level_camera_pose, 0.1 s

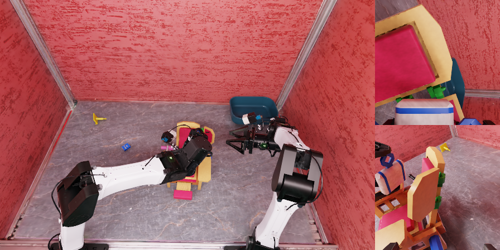R 192 700 508, -94 20 29, 34 34 88, 65. L 46 669 482, 18 39 90, 35 -88 31, 68. Camera 872, 2 78 63, 100 -2 0
R548675377406520529534534588065 L512667371518539590535412531068

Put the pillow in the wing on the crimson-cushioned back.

R548675377406520529534534588066 L515668372518536591529409530057
